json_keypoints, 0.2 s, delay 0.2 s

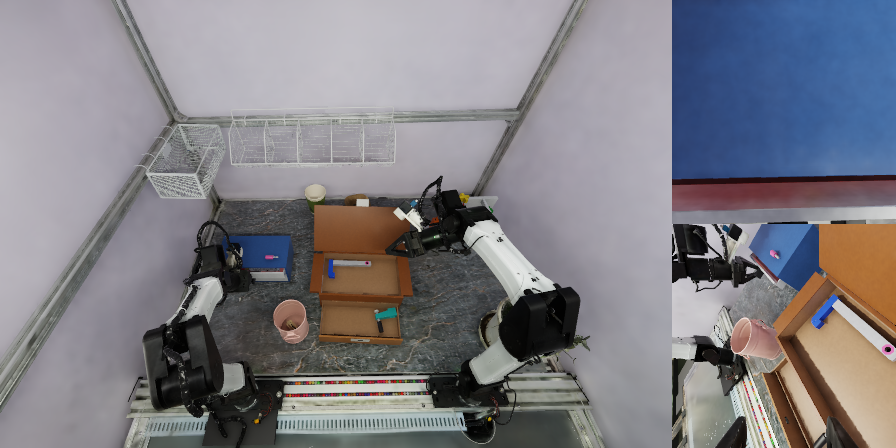R 310 -106 249, 3 86 -52, 58 -44 -69, 46. L 316 364 73, 49 -4 -87, -2 -100 3, 0. Camera -115 52 888, 63 0 -77, -1 -100 -1
{"right": {"points": [305.9, -208.2, 311.4, 290.2, -91.2, 272.0, 328.9, -120.1, 226.5]}, "left": {"points": [257.3, 368.4, 177.4, 316.2, 353.8, 73.4, 316.6, 373.8, 72.7]}}

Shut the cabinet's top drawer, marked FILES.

{"right": {"points": [305.8, -208.2, 311.4, 290.0, -91.1, 272.0, 328.9, -120.0, 226.5]}, "left": {"points": [267.4, 370.3, 187.2, 335.5, 359.2, 88.5, 335.8, 379.2, 88.5]}}
